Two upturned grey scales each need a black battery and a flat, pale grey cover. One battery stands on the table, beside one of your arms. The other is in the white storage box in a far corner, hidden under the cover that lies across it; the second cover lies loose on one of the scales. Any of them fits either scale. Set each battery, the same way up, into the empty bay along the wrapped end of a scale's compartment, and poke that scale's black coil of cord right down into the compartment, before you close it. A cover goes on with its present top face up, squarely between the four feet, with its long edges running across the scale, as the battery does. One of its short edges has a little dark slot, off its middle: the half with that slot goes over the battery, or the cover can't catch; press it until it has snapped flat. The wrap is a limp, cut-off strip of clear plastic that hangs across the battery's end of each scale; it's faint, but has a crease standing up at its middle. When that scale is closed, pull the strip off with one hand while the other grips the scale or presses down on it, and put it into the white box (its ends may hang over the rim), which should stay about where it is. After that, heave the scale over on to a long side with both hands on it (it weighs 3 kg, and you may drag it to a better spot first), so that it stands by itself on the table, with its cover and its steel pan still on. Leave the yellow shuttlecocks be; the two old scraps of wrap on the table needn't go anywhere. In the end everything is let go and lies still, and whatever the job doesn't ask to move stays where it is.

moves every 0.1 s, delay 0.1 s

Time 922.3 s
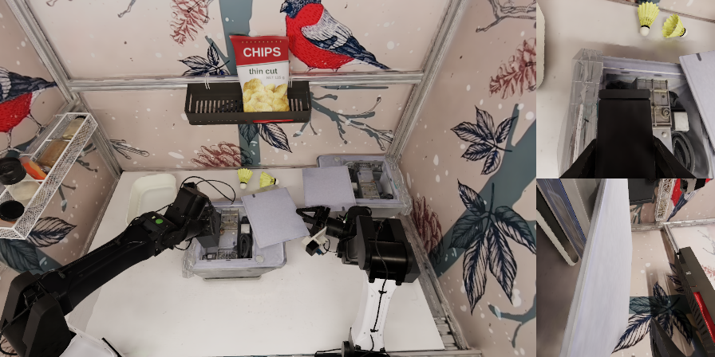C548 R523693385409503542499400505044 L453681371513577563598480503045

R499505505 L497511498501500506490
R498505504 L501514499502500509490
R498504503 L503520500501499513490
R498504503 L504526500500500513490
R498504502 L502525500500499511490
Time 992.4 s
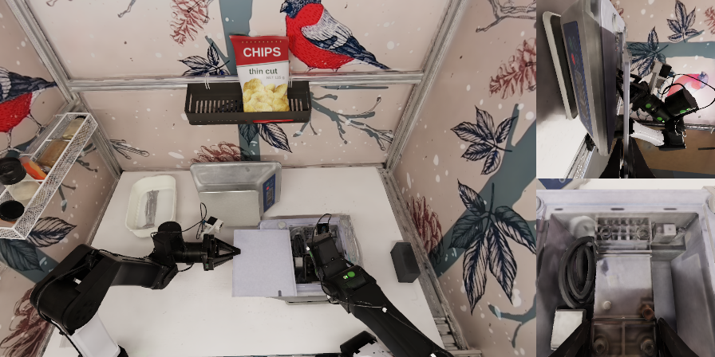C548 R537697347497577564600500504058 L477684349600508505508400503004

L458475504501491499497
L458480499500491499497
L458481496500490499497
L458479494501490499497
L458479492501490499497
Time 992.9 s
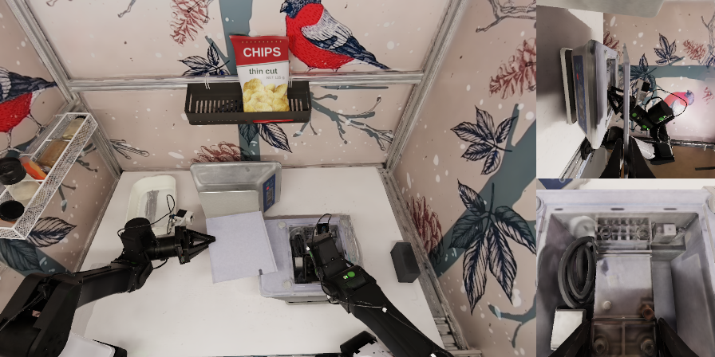C548 R537697347497577564600500504058 L458675353596509525508400505004

L458481490501489499497
L459485488500489499497
L459488484500488499497
L462490483500489500497
L467493482500490500497
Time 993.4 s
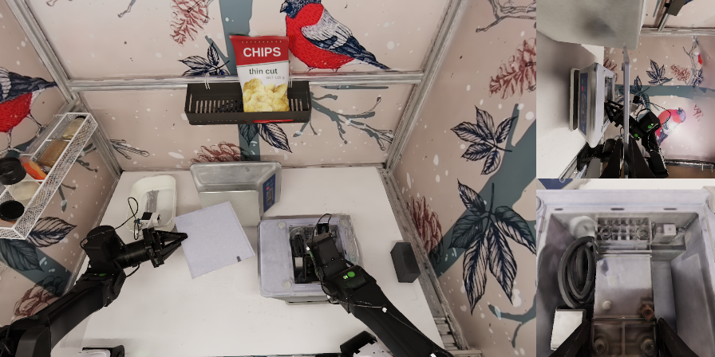C548 R537697347497577564600500504058 L440670351589509545507400506004

L478495485500494499497
L484498485500495499497
L487500486500496499497
L487497487501496499497
L489495488502497499497
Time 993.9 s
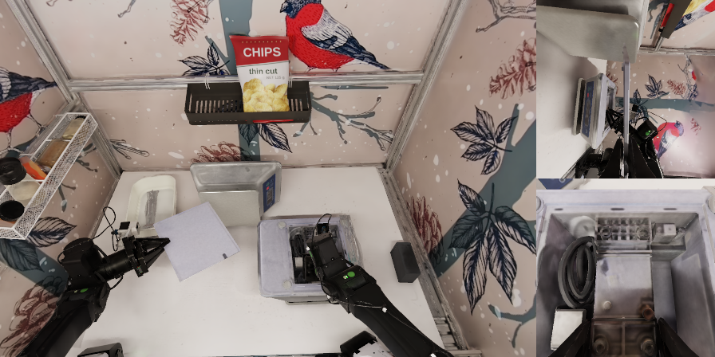C548 R537697347497577564600500504058 L431670348583509555506400508004

L491496489502498499497
L493497489502498499497
L493497490502498500497
L493496490502498500497
L494495491
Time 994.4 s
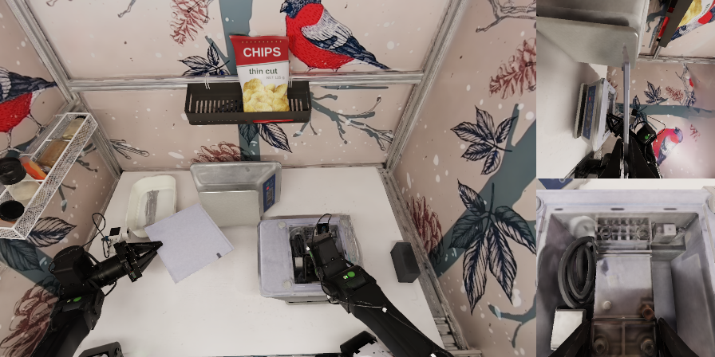C548 R537697347497577564600500504058 L427670346579509560505401509004

L497496492
L500497493
L501497494
L501496494503502500497
L501496495
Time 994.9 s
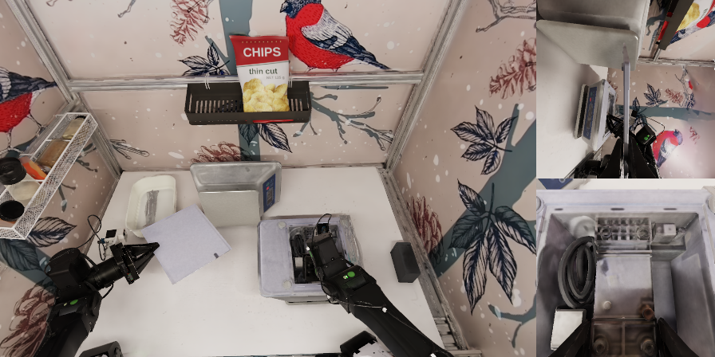C548 R537697347497577564600500504058 L426670345579509561505401509004

L501496497
L500497499
hold
hold
hold
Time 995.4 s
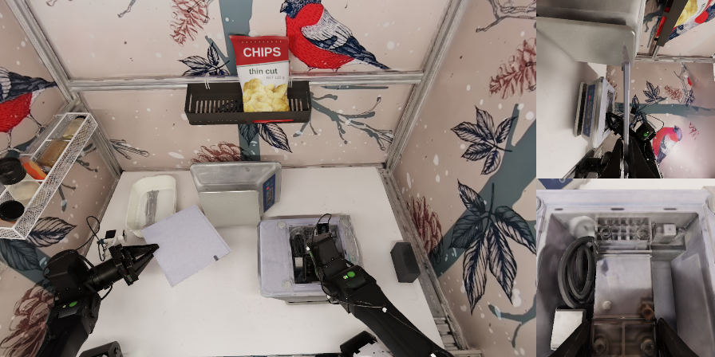C548 R537697347497577564600500504058 L426669344580508560505400507004

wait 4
R494500498499498503490
R489500496498496505490
R481498493497495507490
R474497490497494509490
R461495485497493511490
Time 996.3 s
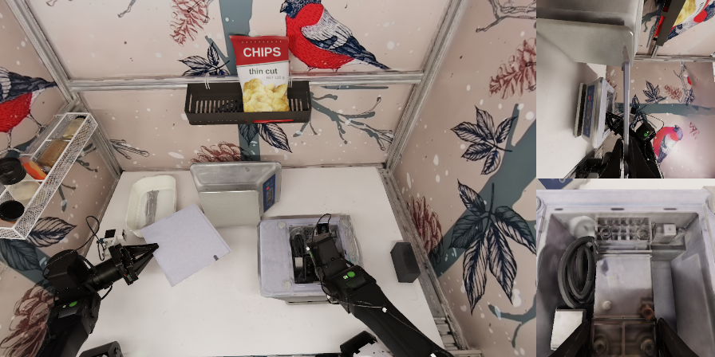C548 R537697347498577564600500504058 L426669344580508560505400506004

R450492481496491514490
R440490477496490515490
R435488475495490515490
R423486469494491517490
R430485472495492517490
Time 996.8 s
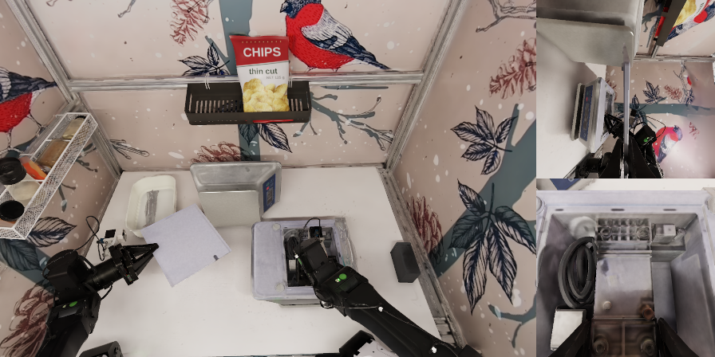C548 R530697343499576565600499503058 L426669344580508560505400506004

R436483476495492518490
R447484479496498518490
R444484479496502518490
R436482476496500519490
R431480474496498520490
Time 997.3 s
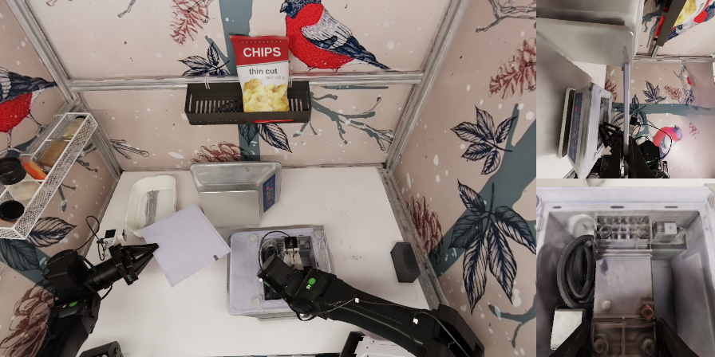C548 R513697335496578562600500506057 L426669344580508560505400506004

R430477474496498520490
R430478474496499520490
R430478474496500521490
R430479474496500521490
R429478473496500522490
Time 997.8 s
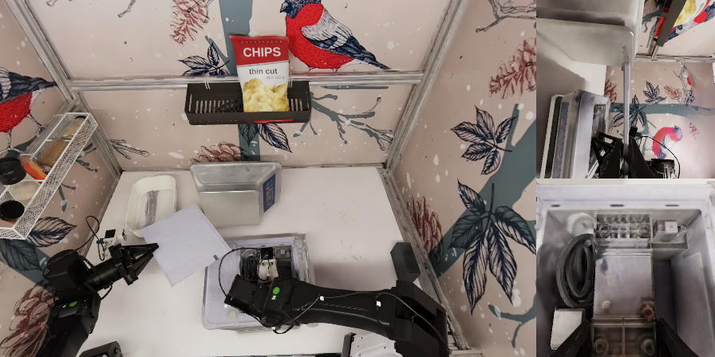C548 R500697328496579561600500507058 L426669344580508560505400506004

R434480475496501522490
R435479477497497523490
R445481481496499522490
R447482484496501522490
R450481486496500522490
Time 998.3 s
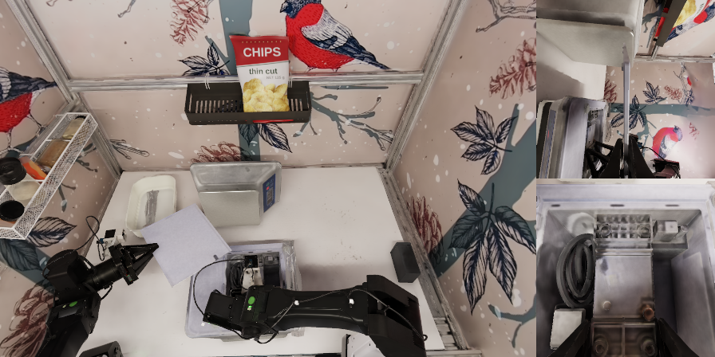C548 R490698323497579562600500505058 L426669344579508560505400506004

R454479487496499522490
R465480491497499518490
R472481494498499515490
R477483495499500512490
R477485495499500512490
R481487496500500510490
R484490497500500508490
R486490498500500507490
R489491498501500506490
R492491499501500504490
R495491500502501503490
R496491501502501502490
R496491500502501502490
R496491500502501502490
R495491501502501503490
R495490501502501503490
R500500500500500500490
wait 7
R500500500500500500514
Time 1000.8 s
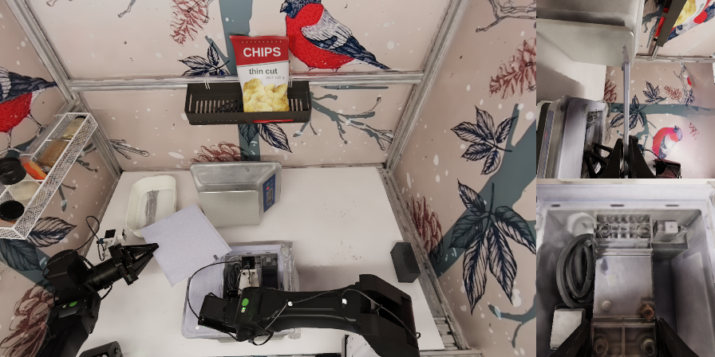C548 R489698322497579562600500505058 L426669344579508560505400506004

R500500500500500500513
R500500500500500500512
hold
R498498500
R498498500
R497477501
R496455501
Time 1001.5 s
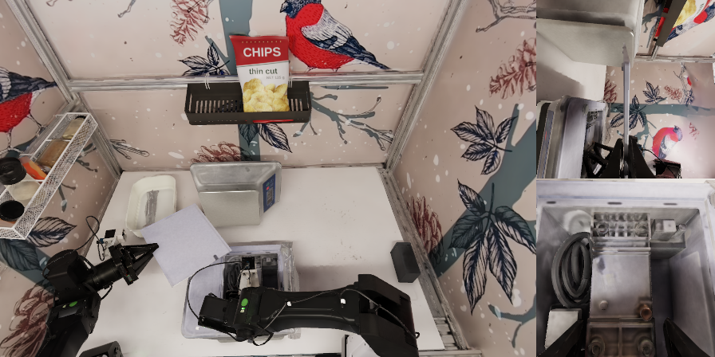C548 R489698322499579561600498505069 L426669344579508560505400506004

R499436502
R506430503
R524451512496501496500
R536470523492503492500
R538486526490503491500
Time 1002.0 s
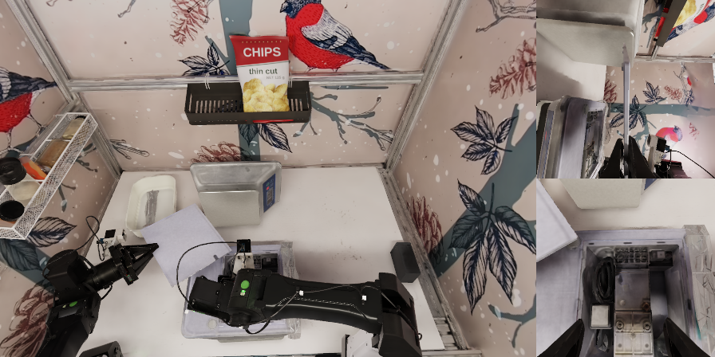C548 R488678325496579561600502503069 L426669344579508560505400507004

R534497525489501493500
R529502523488498496500
R528506524488498498500
R521504517491497499500
R520506516492496501500
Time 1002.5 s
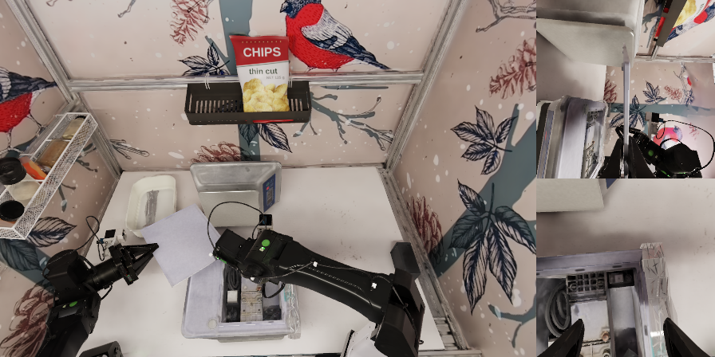C548 R504679339510587549599492493069 L426669344579508560505400507004

R521507517492495502500
R527508523491497504500
R520504518494497504500
R518503516495495505500
R520503515495494506500
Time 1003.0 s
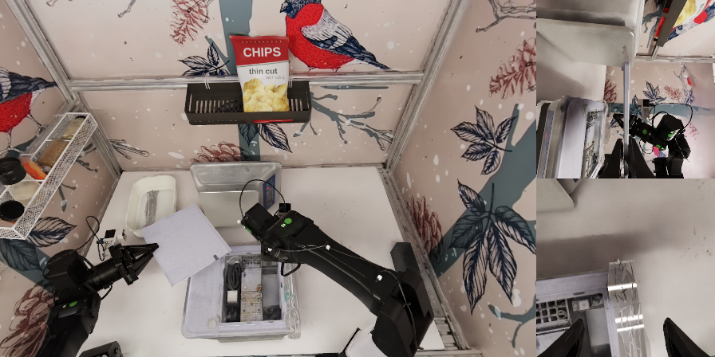C548 R513683346511591540599492492069 L426669344579508560505400507004

R528504520495495507500
R522502516497496506500
R519501514498494507500
R521501514499493508500
R529502517499495509500
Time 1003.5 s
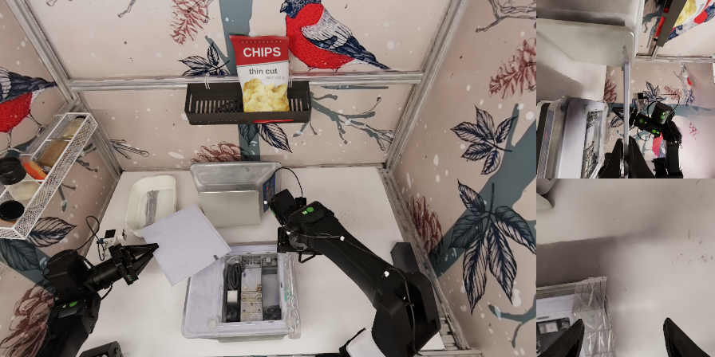C548 R524687352507594533600495492069 L426669344579508560505400507004

R522499514500495507500
R520498512502493507500
R522498512503492508500
R532500514503494509500
R524497512504495507500
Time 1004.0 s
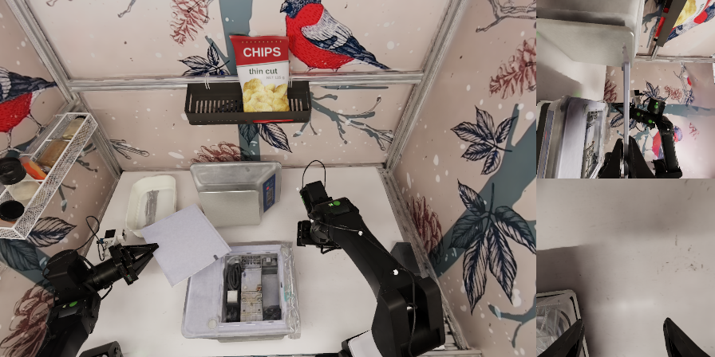C548 R538689357502596529600501491069 L426669344579508560505400507004

R521496511506493507500
R523496509507492507500
R533496510508494508500
R525494509508494506500
R522492508510493505500
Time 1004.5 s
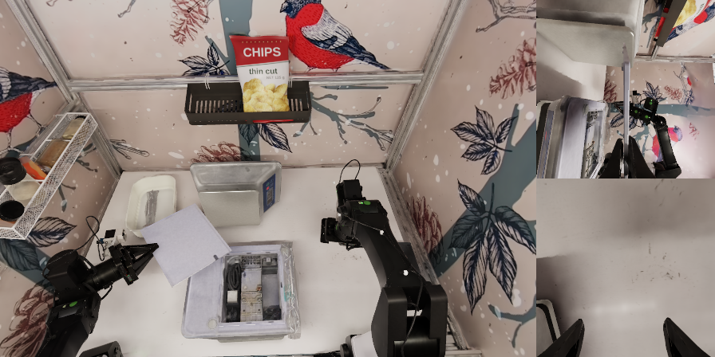C548 R554691360497595531599507488069 L426669344579508560505400507004

R524492507511492505500
R534492506512493505500
R527492506511494504500
R523491505512492503500
R524490503513492502500
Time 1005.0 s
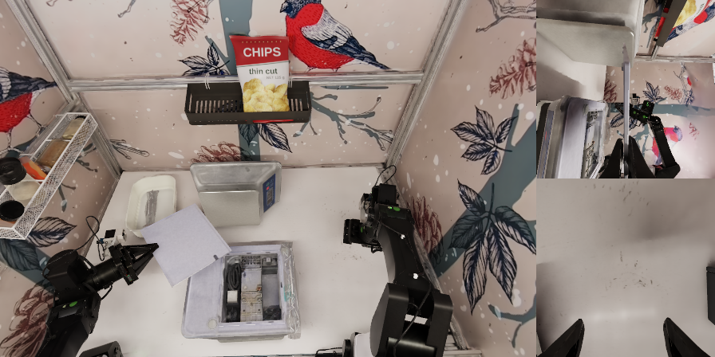C548 R568692360493593536599511490069 L426669344579508560505400507004

R533490501515493502500
R526489502514494501500
R524489501514493500500
R525487500516492498500
R533487496517493498500
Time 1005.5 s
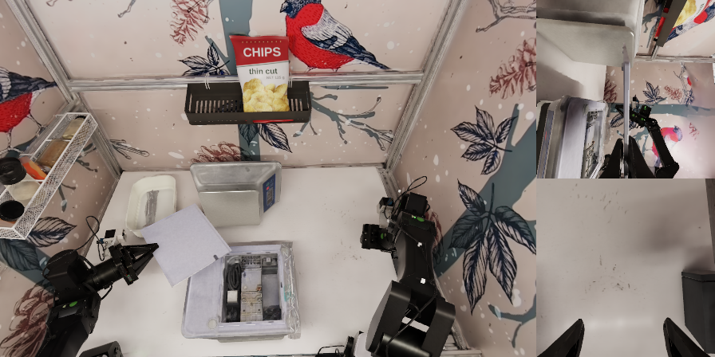C548 R581693357492589545599513491069 L426669344579508560505400507004

R526487498515494497500
R523486498515493496500
R524485495516493495500
R529485491517494494500
R525485494515495494500
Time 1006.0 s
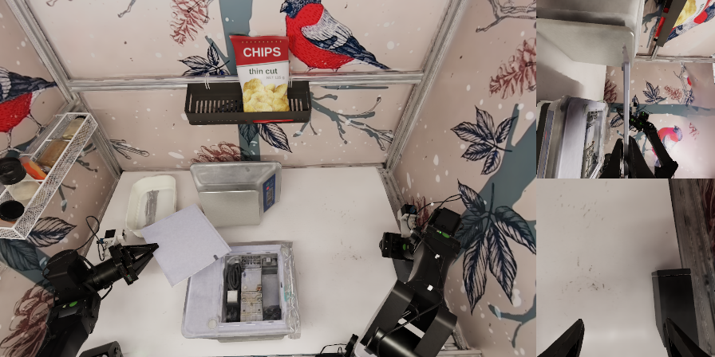C548 R594692352495585553599511491069 L426669344579508560505400507004

R517485497514493493500
R514485498513493493500
R513486496513494493500
R513486495512495494500
R509485498511495494500
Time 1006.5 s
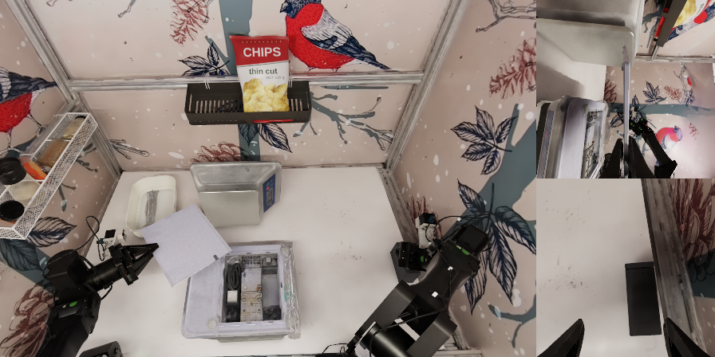C548 R603692348500580560599506491069 L426669344579508560505400507004

R506485500510494495500
R504486501509495495500
R504487500509495495500
R505488500509496495500
R505488499509496496500
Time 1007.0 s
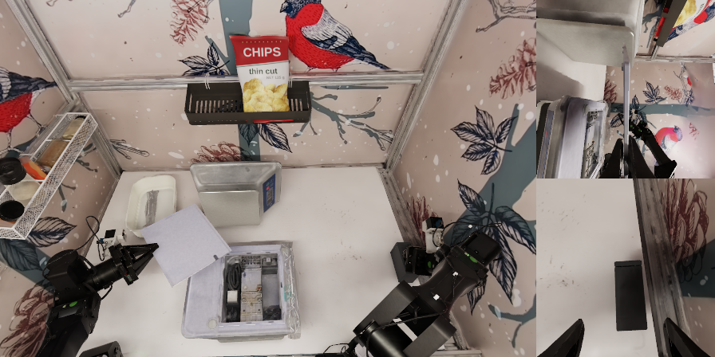C548 R607691345503577563600503492069 L426669344579508560505400507004

R503488501508496496500
R500488503508496497500
R498488505507496497500
R498489505507496498500
R498489504506496498500
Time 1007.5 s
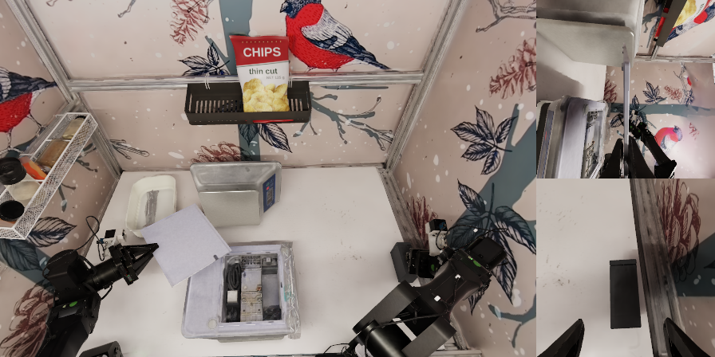C548 R609690344503576565600502493069 L426669344579508560505400507004

R498489504506497498500
R499490503505497498500
R499492503504498498500
R500497501
hold
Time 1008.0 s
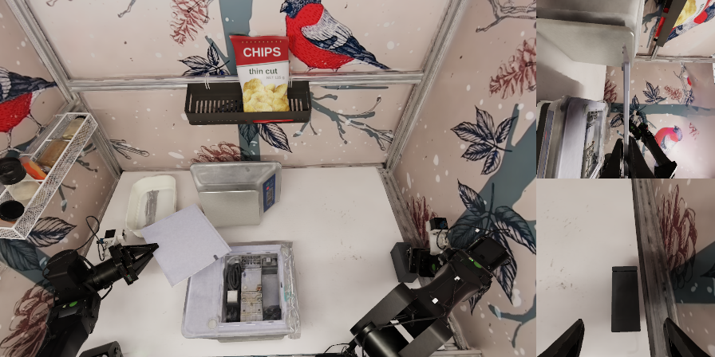C548 R608688345503573569600500496069 L426669344579508560505400507004

hold
hold
hold
R501515506498500500500
R501528513497500500500
R502528513496500500500
